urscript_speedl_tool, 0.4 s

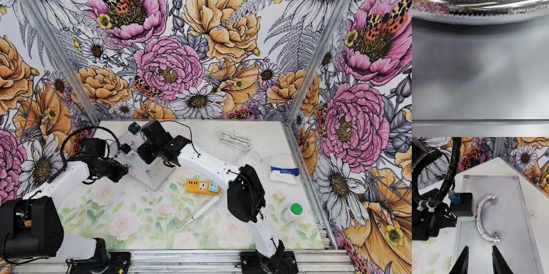R -247 635 482, -67 61 43, 53 0 85, 28. L -348 764 457, 27 87 41, 83 0 -55, 9. Camera 868, 1 76 65, 100 -1 0

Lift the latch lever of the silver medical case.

speedl(in_tool([0.000, 0.000, 0.000, 0.00, 0.00, 0.00]), a=5) # right
rq_move(178) # right
speedl(in_tool([0.003, -0.001, -0.001, -0.01, 0.02, 0.01]), a=5) # left
rq_move(255) # left
